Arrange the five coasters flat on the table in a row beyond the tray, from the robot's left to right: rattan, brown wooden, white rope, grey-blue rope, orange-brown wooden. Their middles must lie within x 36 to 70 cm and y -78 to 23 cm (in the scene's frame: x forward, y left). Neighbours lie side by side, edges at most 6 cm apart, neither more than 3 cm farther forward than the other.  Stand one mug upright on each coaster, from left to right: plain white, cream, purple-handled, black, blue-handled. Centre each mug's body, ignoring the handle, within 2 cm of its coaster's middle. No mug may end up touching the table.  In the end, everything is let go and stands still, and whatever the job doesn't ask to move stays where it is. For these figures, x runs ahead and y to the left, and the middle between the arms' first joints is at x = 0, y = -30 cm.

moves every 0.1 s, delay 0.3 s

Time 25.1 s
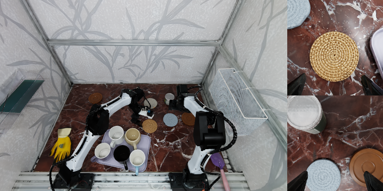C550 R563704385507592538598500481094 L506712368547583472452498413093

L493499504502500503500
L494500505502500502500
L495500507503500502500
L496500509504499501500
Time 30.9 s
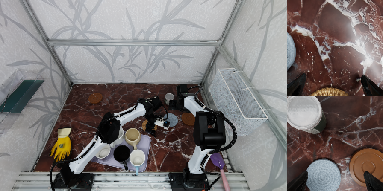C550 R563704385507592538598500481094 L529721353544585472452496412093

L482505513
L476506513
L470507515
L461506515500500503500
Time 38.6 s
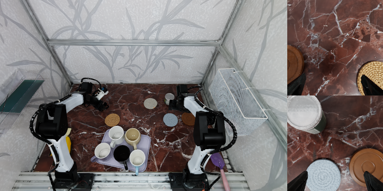C550 R563704385507592538598500481094 L429706400532583545580502439093

L472499537506469500500
L471504536505469500500
L471506535504469500500
L470506534504469500500
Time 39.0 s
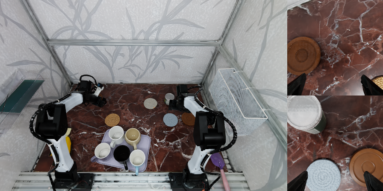C550 R563704385507592538598500481094 L421703408517582555594503467093

L470505534504469500500
L469506532504469500500
L469507530503469501500
L469510526502468501500
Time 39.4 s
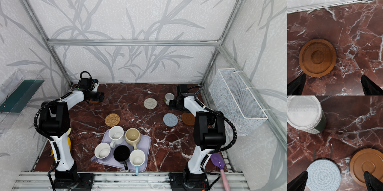C550 R563704385507592538598500481094 L416702415504581559600502491093

L468511525501468501500
L469512523501468501500
L469512522501468501500
L469515520500469501500
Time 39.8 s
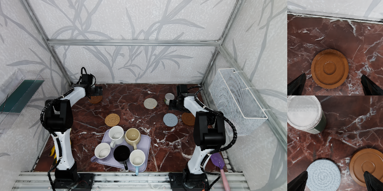C550 R563704385507592538598500481094 L408701424488579560598501519093

L469517519499470501500
L476519511498478502500
L480526505497483502500
L485531502497487502500
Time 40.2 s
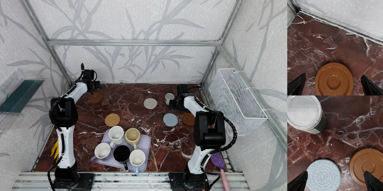C550 R563704385507592538598500481094 L401700433473577557589498545093

L487531506498489503500
L489529508499491503500
L490525506499493503500
L491522506499495503500
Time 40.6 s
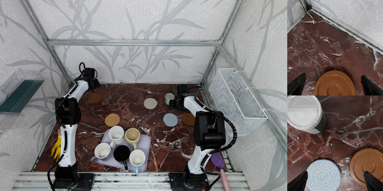C550 R563704385507592538598500481094 L398703435466578552582498557093

L492521505499496503500
L493522506500497503500
L493525505499497503500
L494525505499497504500
